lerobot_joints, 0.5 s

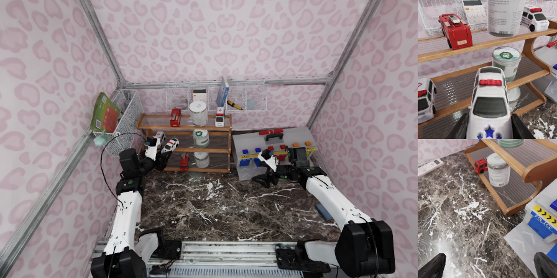R joints 9 76 55 -29 -48 -35, 302 -130 199, 30 80 -52, 91 -41 -11, 88. L joints 16 55 46 -10 39 12, 332 288 289, 87 -41 -26, -42 -91 1, 39. Camera -133 25 898, 66 9 -74, 8 -100 -5
{"right_j1.pos": 8.9, "right_j2.pos": 75.5, "right_j3.pos": 54.9, "right_j4.pos": -29.5, "right_j5.pos": -47.9, "right_j6.pos": -35.2, "right_grip.pos": 99, "left_j1.pos": 15.6, "left_j2.pos": 55.1, "left_j3.pos": 46.4, "left_j4.pos": -10.4, "left_j5.pos": 39.0, "left_j6.pos": 12.1, "left_grip.pos": 44}

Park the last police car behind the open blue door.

{"right_j1.pos": 13.8, "right_j2.pos": 74.8, "right_j3.pos": 44.5, "right_j4.pos": -16.9, "right_j5.pos": -61.9, "right_j6.pos": -41.0, "right_grip.pos": 100, "left_j1.pos": 8.9, "left_j2.pos": 52.9, "left_j3.pos": 39.1, "left_j4.pos": -6.9, "left_j5.pos": 49.4, "left_j6.pos": 18.2, "left_grip.pos": 0}
